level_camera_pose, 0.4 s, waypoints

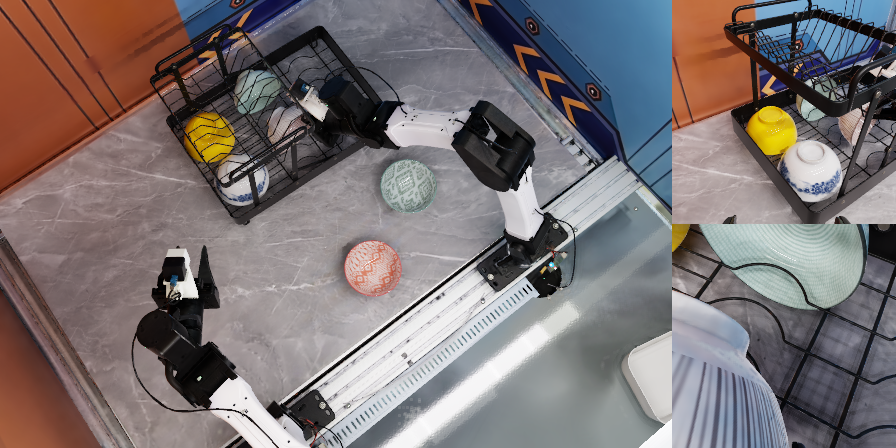R -63 1350 635, -62 68 38, 49 -4 87, 10. L -254 1153 286, -2 22 98, 100 -1 2, 41. Camera 1426, 0 96 28, 100 0 0
R484838409438568538549496587010 L437788321498522598600499502041

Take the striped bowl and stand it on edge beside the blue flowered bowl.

R482840410435565540550497587000 L437789321498522598600499502041
